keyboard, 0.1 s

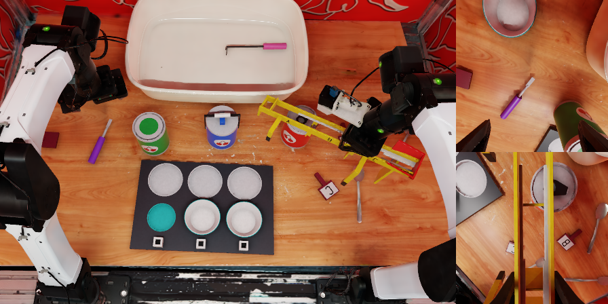R 272 687 312, -22 97 13, 54 0 84, 36. L -269 732 416, -6 99 12, 93 2 35, 87. Camera 860, 3 93 37, 100 -3 0

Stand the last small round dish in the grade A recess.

R> x36 L> a8 f2 w10 e1
